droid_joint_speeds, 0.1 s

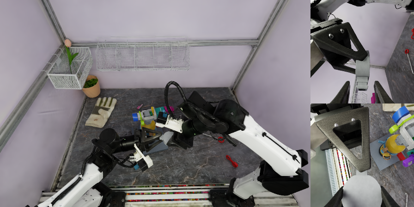R joints 57 88 110 -80 -11 -15, 159 0 342, 10 55 -83, 97 -25 -4, 54. L joints -33 48 29 27 47 79, 169 45 330, 15 -98 9, -9 -10 -99, 36. Camera -110 67 878, 63 -2 -77, -2 -100 0

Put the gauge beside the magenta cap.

[0.00, 0.00, 0.00, 0.00, 0.00, 0.00, 0.86, 0.00, 0.00, 0.00, -0.01, 0.00, 0.00, 1.00]
